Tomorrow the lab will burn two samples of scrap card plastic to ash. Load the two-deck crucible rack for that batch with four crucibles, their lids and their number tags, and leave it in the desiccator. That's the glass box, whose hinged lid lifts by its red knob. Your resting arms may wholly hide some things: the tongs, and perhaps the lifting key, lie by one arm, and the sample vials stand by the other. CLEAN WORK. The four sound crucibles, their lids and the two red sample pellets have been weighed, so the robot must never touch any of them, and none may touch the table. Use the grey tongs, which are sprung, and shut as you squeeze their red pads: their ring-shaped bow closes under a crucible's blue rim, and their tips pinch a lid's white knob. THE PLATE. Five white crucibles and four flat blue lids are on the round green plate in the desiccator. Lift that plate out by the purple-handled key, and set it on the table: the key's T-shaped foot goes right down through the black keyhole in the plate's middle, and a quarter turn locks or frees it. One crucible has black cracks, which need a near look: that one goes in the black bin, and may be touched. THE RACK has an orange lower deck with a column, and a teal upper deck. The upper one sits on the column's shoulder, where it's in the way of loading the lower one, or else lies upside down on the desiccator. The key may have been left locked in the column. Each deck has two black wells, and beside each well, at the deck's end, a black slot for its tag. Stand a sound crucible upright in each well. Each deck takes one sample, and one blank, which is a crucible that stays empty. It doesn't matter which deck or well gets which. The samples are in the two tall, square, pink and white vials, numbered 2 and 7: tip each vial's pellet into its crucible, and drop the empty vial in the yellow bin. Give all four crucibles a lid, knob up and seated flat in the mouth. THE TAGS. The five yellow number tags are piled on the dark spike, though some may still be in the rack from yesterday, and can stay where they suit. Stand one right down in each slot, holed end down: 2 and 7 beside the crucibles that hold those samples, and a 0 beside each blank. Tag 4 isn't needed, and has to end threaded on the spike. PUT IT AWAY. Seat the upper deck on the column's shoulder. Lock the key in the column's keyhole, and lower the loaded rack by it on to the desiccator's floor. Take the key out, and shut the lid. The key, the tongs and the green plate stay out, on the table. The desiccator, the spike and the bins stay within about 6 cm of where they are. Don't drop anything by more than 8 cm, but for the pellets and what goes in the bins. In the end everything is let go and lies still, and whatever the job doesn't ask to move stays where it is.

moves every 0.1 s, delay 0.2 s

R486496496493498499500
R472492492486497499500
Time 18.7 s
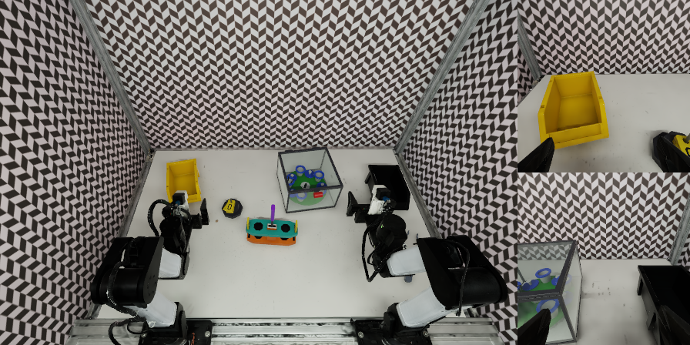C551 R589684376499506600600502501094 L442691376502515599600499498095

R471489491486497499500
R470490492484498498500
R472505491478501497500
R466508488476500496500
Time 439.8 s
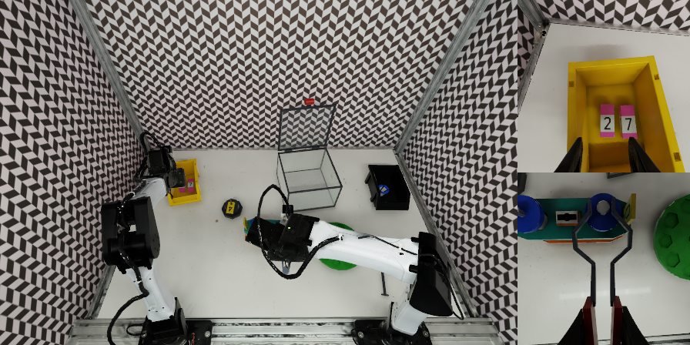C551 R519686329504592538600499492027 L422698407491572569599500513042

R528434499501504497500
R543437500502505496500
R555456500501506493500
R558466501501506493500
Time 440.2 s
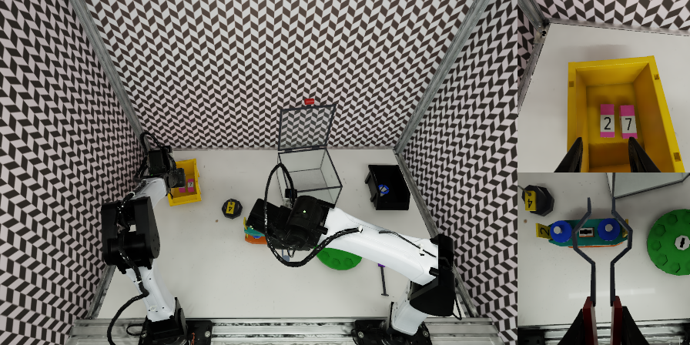C551 R519667329500591541600504491027 L422698407491572569599500513042

R555473502501505495500
R539481502501503496500
R538487502501502496500
R541493503501502496500
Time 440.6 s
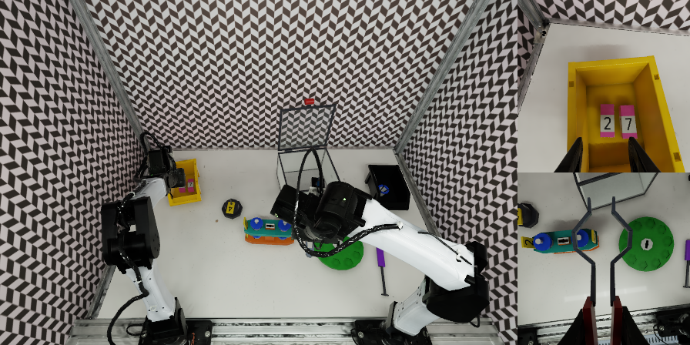C551 R535656329505591542599501485027 L422698407491572569599500513042

R548495504501503496500
R538495504502502497500
R536497504502501497500
R538503504502501496500
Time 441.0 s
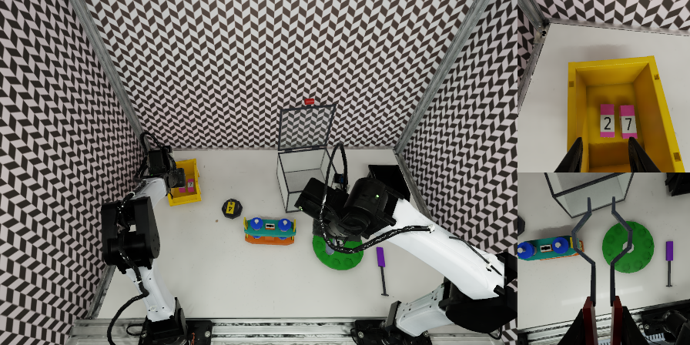C551 R547653330508590543598500480027 L422698407491572569599500513042

R543506505501501496500
R533502506502501498500
R531502506503500499500
R531507506503499499500
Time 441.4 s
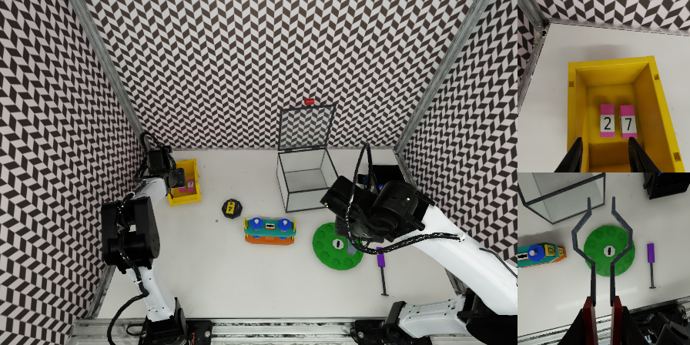C551 R561654329513589543597498476027 L422698407491572569599500513042

R538512507502500498500
R528507506
R524508507502498500500
R524512507501497500500
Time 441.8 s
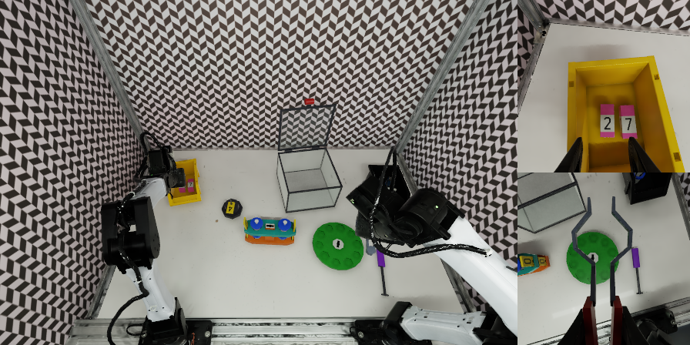C551 R574656330516588545596497471027 L422698407491572569599500513042

R532518507501498500500
R523511507501497501500
R520511508502496502500
R520514510503495502500
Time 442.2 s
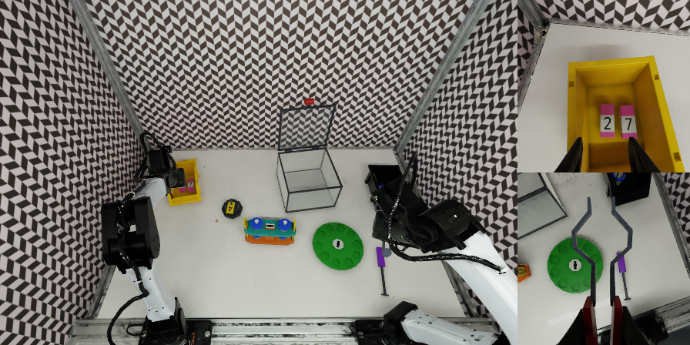C551 R586660330520587545594496467027 L422698407491572569599500513042

R527521510502496502500
R518514510503495501500
R516513513504493502500
R517517515505493502500
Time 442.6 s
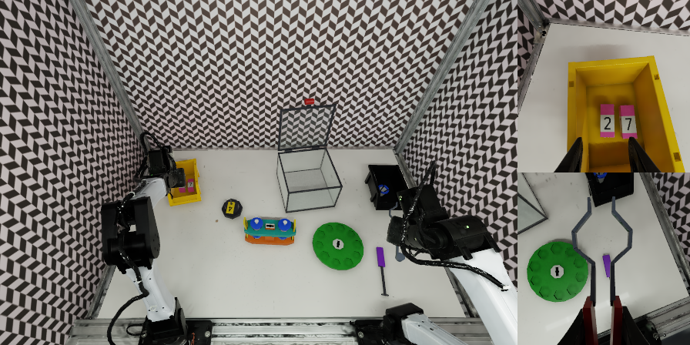C551 R597667329522587544592496462027 L422698407491572569599500513042

R526522513505496502500
R517515514505494501500
R515514517506493501500
R517517518507493501500
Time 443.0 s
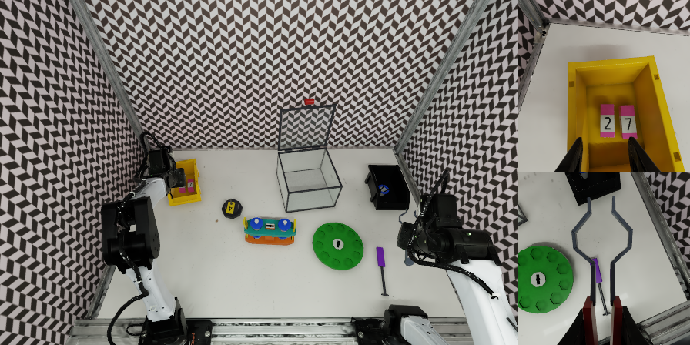C551 R606674328523587543591496459027 L422698407491572569599500513042

R524524516507495501500
R518517515507495500500
R515516518508493500500
R516518519509494499500
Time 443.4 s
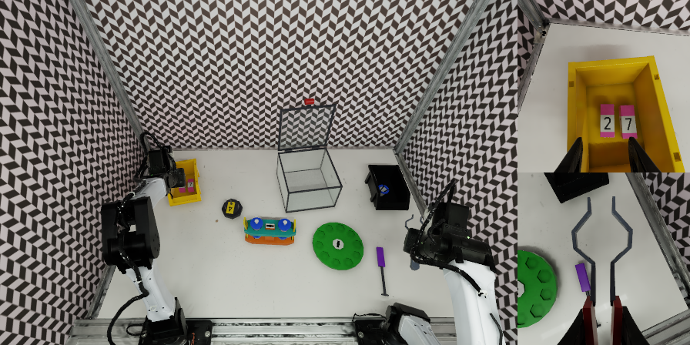C551 R614683328523588542590496457027 L422698407491572569599500513042

R521527517508495500500
R517520515507496499500
R515520518508495499500
R515522519509495498500
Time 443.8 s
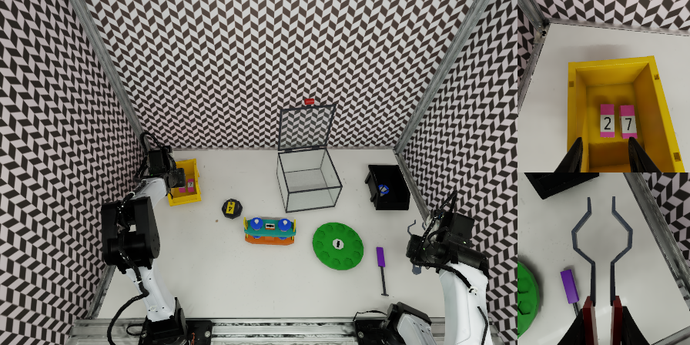C551 R619693328523587543590497457027 L422698407491572569599500513042

R516530517509496499500
R514522515508497499500
R511518517509496498500
R509515519510496498500
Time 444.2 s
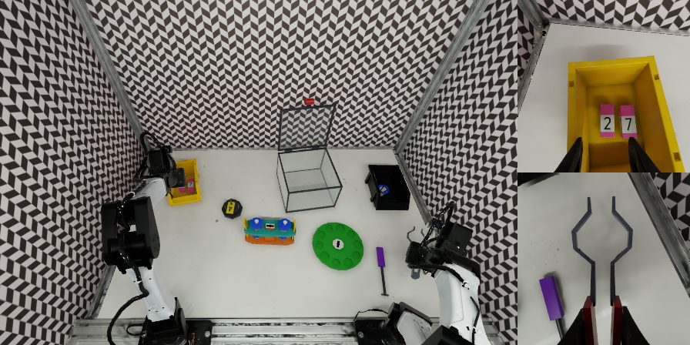C551 R623704328523587543590498456027 L422698407491572569599500513042

R508519516508497498500
R507517514507497499500
R507511515508497498500
R507506515508497498500
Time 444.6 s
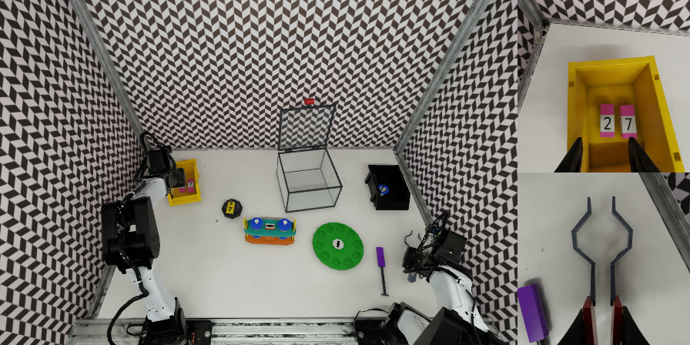C551 R625713329523586545590498457027 L422698407491572569599500513042

R506502514508497499500
R505501513507497499500
R503502512506497500500
R501504510505497500500
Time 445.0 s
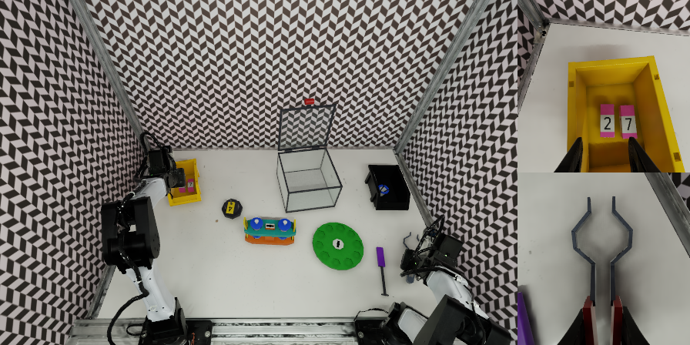C551 R626717330525585546590498456027 L422698407491572569599500513042

R501506509505497500500
R501506509505497500500
R501503509505497500500
R501499509504497501500
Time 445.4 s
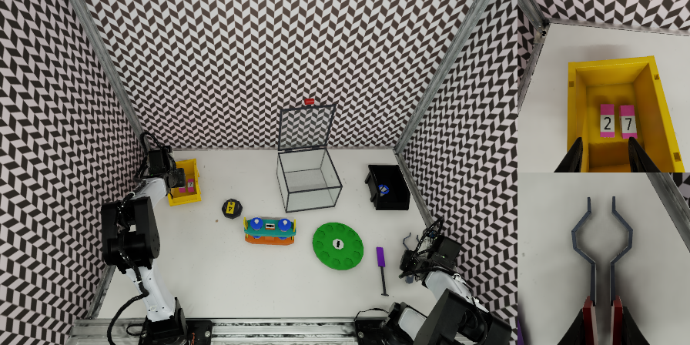C551 R626720330525584547590498456027 L422698407491572569599500513042

R499499507503497501500
R499499507503497502500
R499499506503497502500
R499499506503497502500
